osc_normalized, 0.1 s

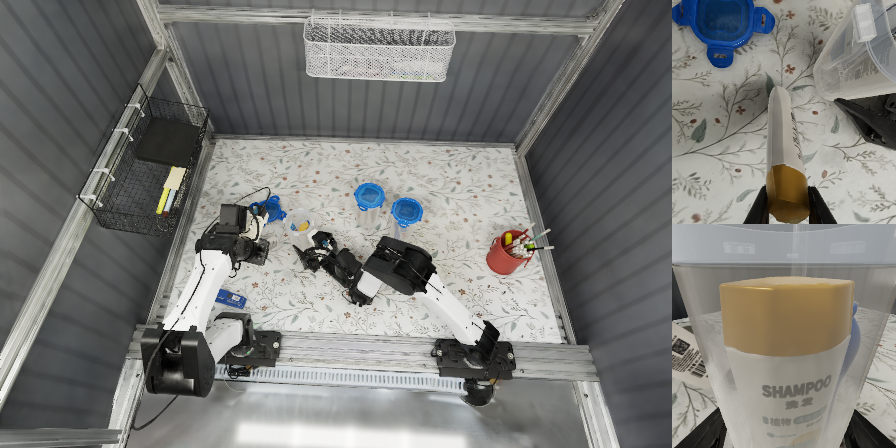R 308 165 42, 67 74 -2, 74 -67 1, 71. L 233 277 119, 42 -16 -89, -25 -97 6, 26. Camera -190 39 1001, 50 3 -86, 5 -100 -1

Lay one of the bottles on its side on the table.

[0.000, 0.000, 0.000, 0.000, 0.000, 0.000, 0.37, -0.029, 0.006, -0.076, -0.014, -0.011, 0.026, 0.56]
